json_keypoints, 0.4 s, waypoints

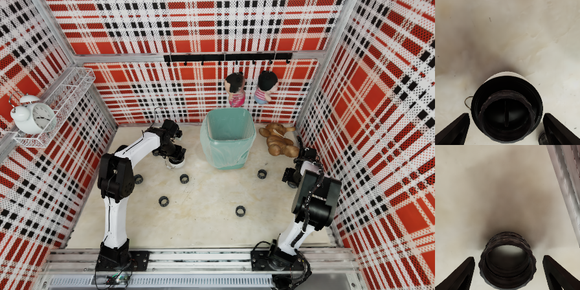R 329 -451 27, 24 -10 -97, -40 -92 0, 80. L 466 147 67, 24 -8 -97, -32 -95 0, 80. Camera -129 -86 890, 63 1 -78, 0 -100 -2
{"right": {"points": [301.0, -438.9, 142.5, 349.4, -405.5, 26.6, 309.2, -497.0, 26.5]}, "left": {"points": [436.6, 157.1, 182.7, 449.6, 99.7, 66.8, 481.8, 194.4, 66.7]}}

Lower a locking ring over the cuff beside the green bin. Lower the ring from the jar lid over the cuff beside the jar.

{"right": {"points": [300.8, -437.7, 148.6, 351.3, -404.9, 33.3, 311.2, -496.9, 33.2]}, "left": {"points": [436.6, 157.1, 182.7, 449.6, 99.8, 66.8, 481.8, 194.3, 66.7]}}
